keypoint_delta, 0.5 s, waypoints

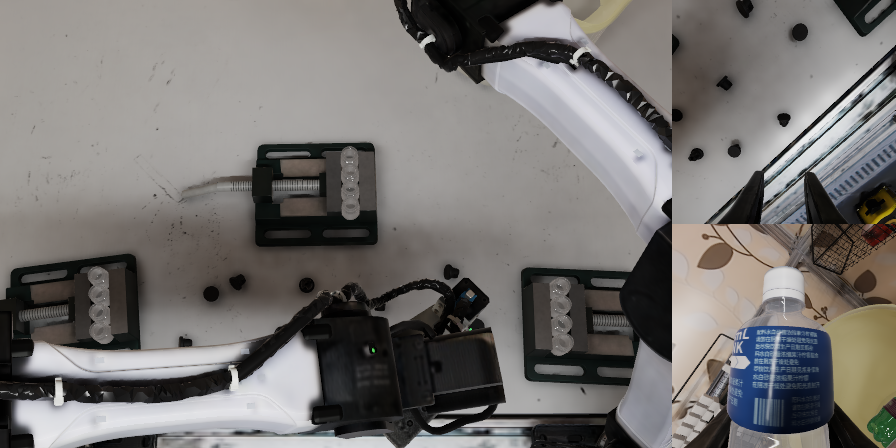R 177 498 529, 65 3 76, 43 81 -40, 58. L 53 757 104, 18 97 16, 69 0 -73, 28. Camera 878, -1 94 33, 100 1 0

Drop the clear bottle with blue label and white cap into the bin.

R527479527505524490470462528 L500500500497500503503500497
